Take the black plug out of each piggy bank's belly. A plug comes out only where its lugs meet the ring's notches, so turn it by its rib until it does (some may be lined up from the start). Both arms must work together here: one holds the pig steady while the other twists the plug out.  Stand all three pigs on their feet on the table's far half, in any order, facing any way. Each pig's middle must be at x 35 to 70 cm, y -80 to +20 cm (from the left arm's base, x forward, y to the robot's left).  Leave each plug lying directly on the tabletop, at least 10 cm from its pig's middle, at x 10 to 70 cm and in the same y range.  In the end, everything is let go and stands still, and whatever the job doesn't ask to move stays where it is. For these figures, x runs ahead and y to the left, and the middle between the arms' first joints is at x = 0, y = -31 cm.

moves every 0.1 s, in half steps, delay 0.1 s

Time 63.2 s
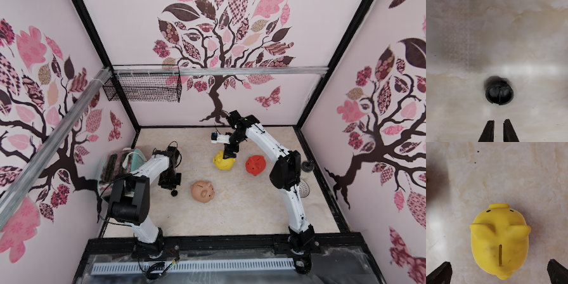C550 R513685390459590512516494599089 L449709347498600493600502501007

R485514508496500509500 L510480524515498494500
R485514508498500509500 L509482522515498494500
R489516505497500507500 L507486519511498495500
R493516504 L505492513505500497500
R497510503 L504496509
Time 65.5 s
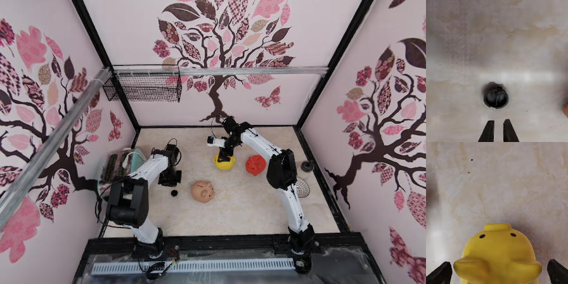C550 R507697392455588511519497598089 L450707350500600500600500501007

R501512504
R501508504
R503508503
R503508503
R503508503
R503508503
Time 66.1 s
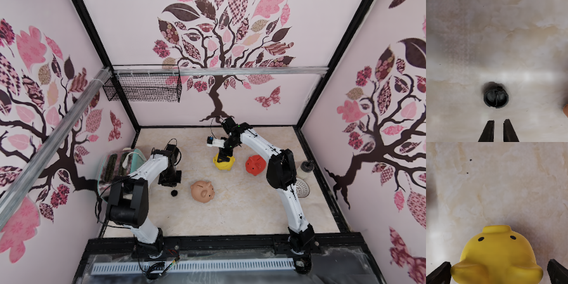C550 R506697393455588512519497598089 L450707350500600500600500501007

R503506503
hold
hold
hold
hold
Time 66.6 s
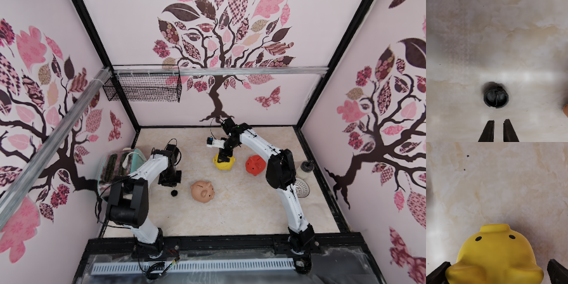C550 R507698393456589512519496598089 L450707350500600500600500501007

R501504498
R501510498499500502500
R503514495
R503510495
R501502496
R498490500
R497478503503502505500
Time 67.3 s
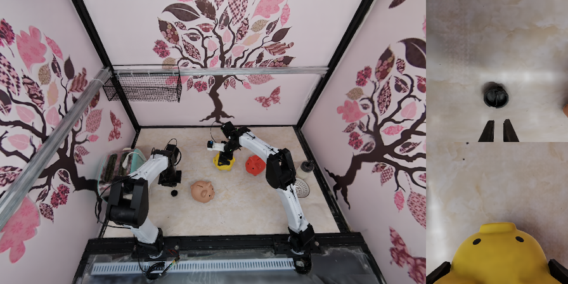C550 R507704392458590510519498598089 L450707350500600500600500501007

R498476500
R498476500
R500476500
R500474500
R500476500
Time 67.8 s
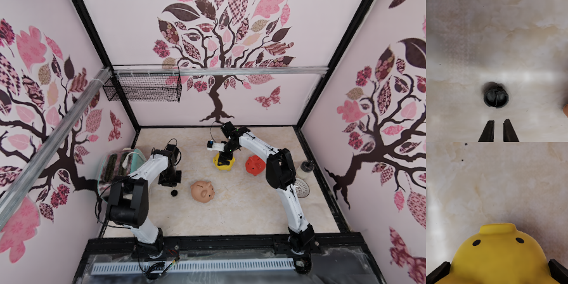C550 R507705392457590511520498598090 L450707350500600500600500501007

R498476500
R498476499
R498480499
R498488499
hold
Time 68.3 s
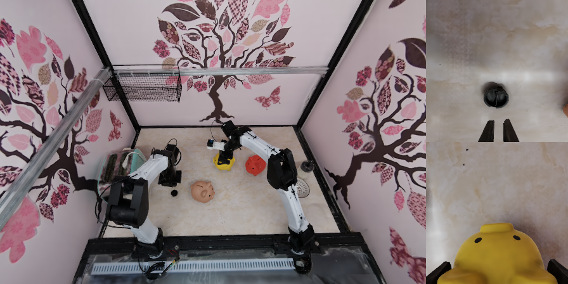C550 R507702392456589512520496598090 L450707350500600500600500501007

R500504498
R500504498
R500506498
R500506498
R500506500
R502506500
R502506500
R500504500
R500504500
R500504500498498499460
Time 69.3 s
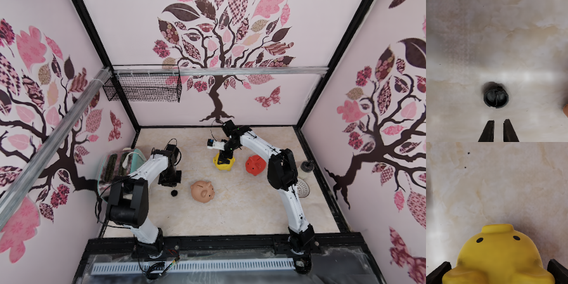C550 R507701392455589512520496598090 L450707350500600500600500501007

R500504500498498499460
R500504500500498500460
R497506503500500500460
R497506503500500500460
R497506505
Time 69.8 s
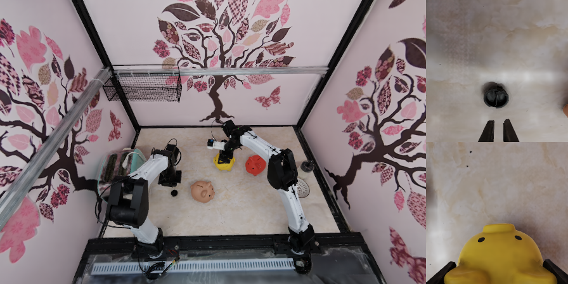C550 R507701391456589511520497598080 L450707350500600500600500501007

R499504504
R499504502
R498504500
hold
R500504502
R500504502
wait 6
R502474500
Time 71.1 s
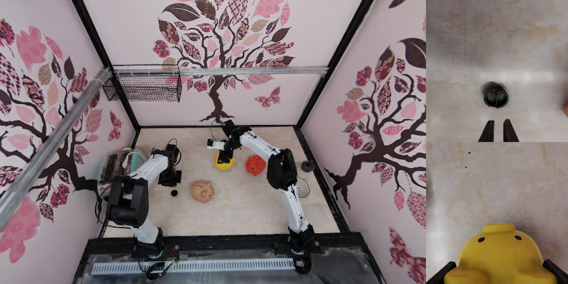C550 R507701392456589512520497598080 L450707350500600500600500501007

R501444498
R501444496
R504452491
R509472486
R511482485
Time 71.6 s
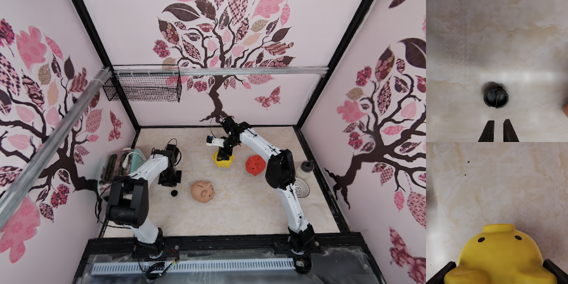C550 R506697393455589512520497598080 L450707350500600500600500501007

R508480490
R506480492
R504478493
R503478497
R502478500
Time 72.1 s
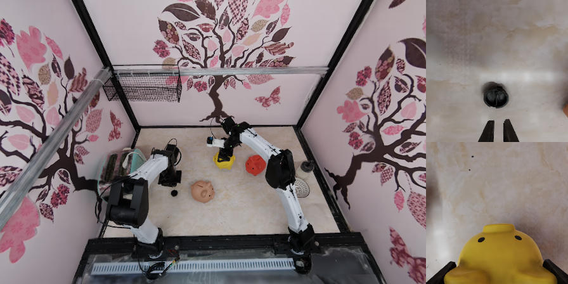C550 R507697391457590510520499598080 L450707350500600500600500501007

R500476502505500503490
R499478502505500503490
R499478502505500503490
R499484502
R499492502
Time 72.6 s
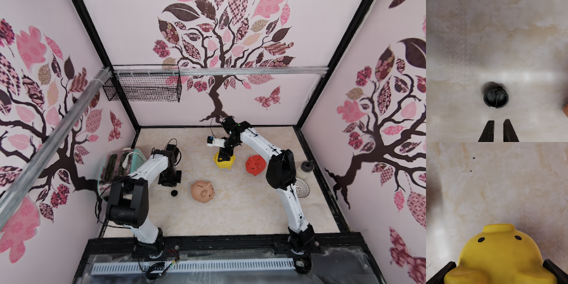C550 R507695391456589510520498598080 L450707350500600500600500501007

hold
hold
hold
R500476500 L511498504507498488500
R500452500 L522496507515496476500
R501436496496504507490 L536492512520496464500
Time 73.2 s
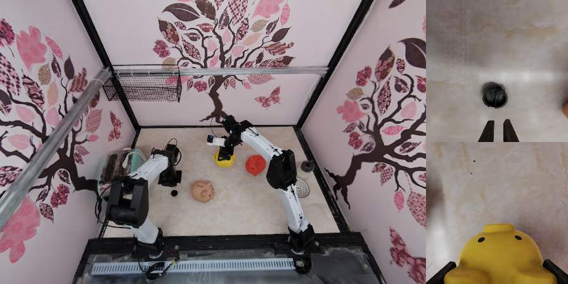C550 R507691392455589512520497598080 L451707350502600500600498501007

R505448486488508509490 L544486514525496459500
R511474471471514515490 L556478520526498455500
R517474467462520523490 L565476522528500452500
R517462469463526534490 L571472522527500450500
R516452465462528540490 L575470521527500450500
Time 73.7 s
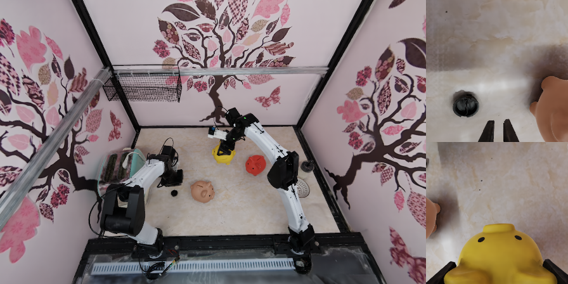C550 R507679390448585510526505597080 L459705352524596511597475502007

R508450465466528545490 L579464522529502448500
R501452469468526549490 L581460522528504446500
R499460471470526548490 L583454519528508446500
R500462473473524550490 L586448516530510446500
R502464473475524551490 L585442513530512444500
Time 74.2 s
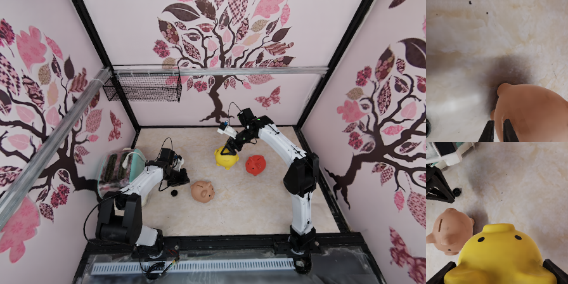C550 R511670382431572506539531587080 L471700355550584523586449497007

R504462472478524553490 L582438509530512444500
R506462472480522554490 L579434506530514444500
R506460474484520553490 L579430502532516443500
R509460475486520553490 L573424497532518443500
R510462475488518552490 L569420496534520443500
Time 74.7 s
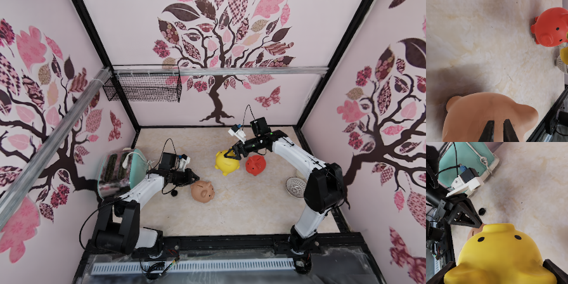C550 R515665372414550510541556572080 L485692354575560528565426484007

R515464476490516552490 L564416491534522443500
R517464475490516552490 L561414488534522445500
R519464477491514549490 L555410483535524447500
R519462475493514549490 L551406480537524448500
R519460477495512548490 L544404477537524450500
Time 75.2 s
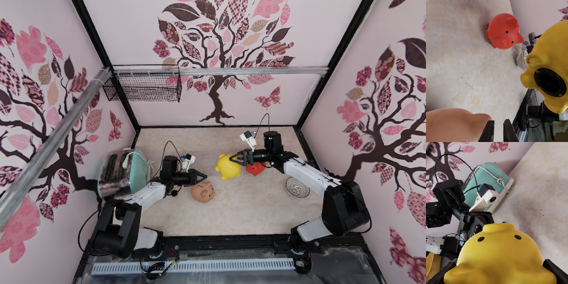C550 R519662364406529517533572561080 L494684352590535527542414472007

R521462476495512548490 L539408474536524454500
R516466490501508537490 L526428479531518466500
R517466492502508534490 L522434480528516471500
R517466492504508532490 L520438479526516473500
R518476488501510531490 L521444476526516473500
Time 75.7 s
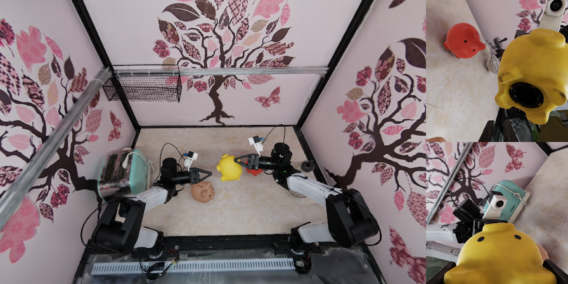C550 R522658359403508522520581555080 L499673350597511522520411458007

R517480492500510527490 L517450477523514476500
R514478497502510524490 L515454478522512480500
R513482501501510522490 L512456481523510482500
R514490505501512520490 L512460481521508485500
R514498507498512519490 L512466483519508485500
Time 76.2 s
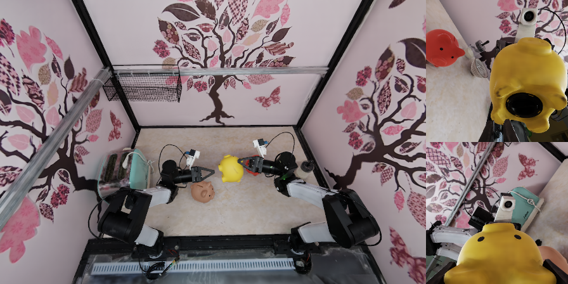C550 R524655356403495523509584553080 L503667349599499517508413451007

R512504507496512517490 L512466483517506486500
R511506510495512514490 L506470484516506488500
R509508512498510509490 L503474485514504490500
R508508515497510507490 L501478487515502492500
R506514515497510505490 L499484488513502495500
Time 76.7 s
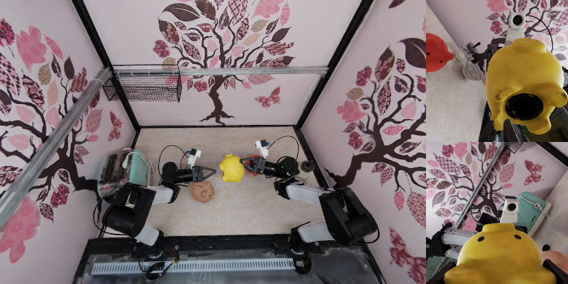C550 R525653355404489525504585552080 L504664348599494514502414448007

R506516515497510503490 L499488488511502495500
R505516513497508503490 L501490487509502496500
R504506507500506502490 L500492490508502498500
R503500505 L500496492
L499498494
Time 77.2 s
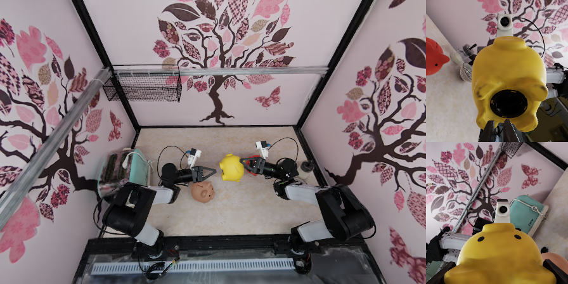C550 R526655356405488529504586550080 L504662347599491513500416445007

L499498496
hold
L500496498
L500496498
L500496500
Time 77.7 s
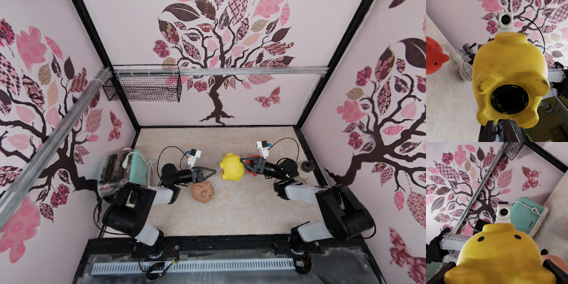C550 R526654357405487529504586551080 L504662347599491512500417445007

hold
hold
hold
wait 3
L500500500532498503500
L500500500563494507500
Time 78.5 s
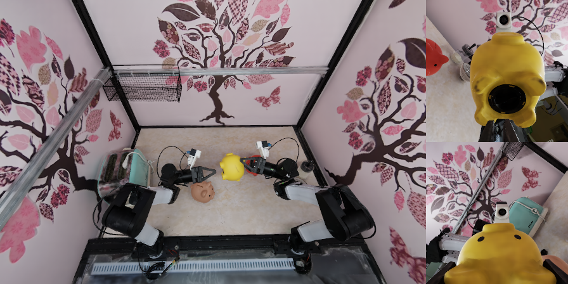C550 R526654357405487529504586552080 L504662346599491512500418443007

L500500500591492509500
L500500500606490512500
L500502500612490512500
L500502502616490511500
L511498502589492510500
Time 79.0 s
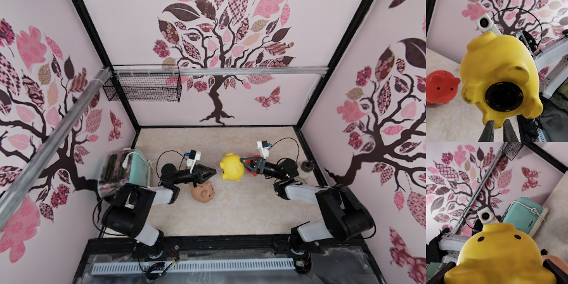C550 R526654357405487529504586551080 L504662345599491511507459409007

L516494500561494506500
L521492503536496504500
L519488510523494503500
L518486516517492502500
L516486517513492501500
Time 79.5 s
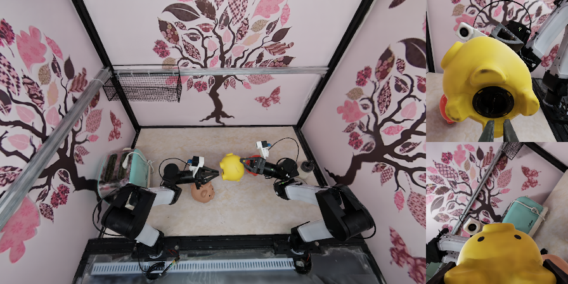C550 R526655357405488529504586551080 L508662343599491508507493401007

L516488517510492500500
L512492516506492501500
L508494517504492499500
L504494516502494500500
L502492516502494500500
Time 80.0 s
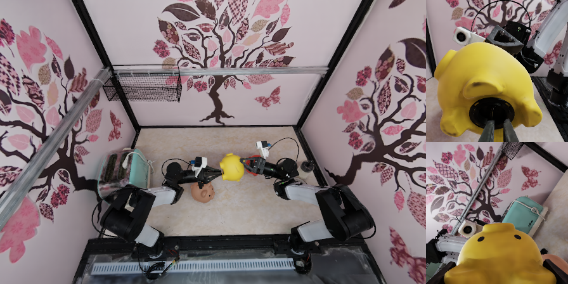C550 R526655357405488529504586551080 L510661343599492509508498400007

L503494514
L501494514
L500494510
L502496508
L501498504
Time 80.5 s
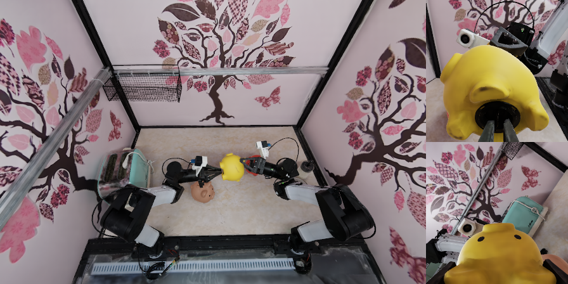C550 R526655357405488529504586551080 L510660344599492510510499401007

hold
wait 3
L506500499
L512500499
L516500500
L517500504
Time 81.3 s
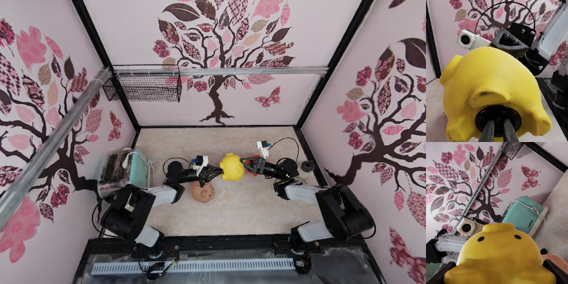C550 R526655357405488529504586551080 L511660344599491510510499401007

L512504505
L509504504
L507502503
L505502503
L504502501
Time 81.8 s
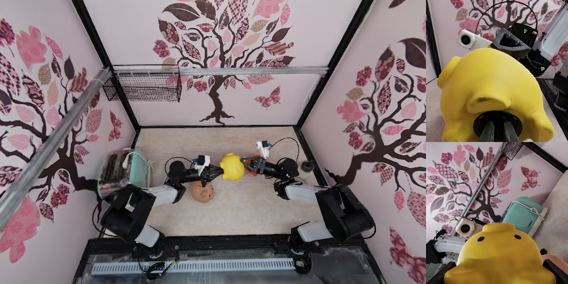C550 R526655357405488529505586551080 L513660345599492512512499401007

L504502501
hold
hold
hold
hold
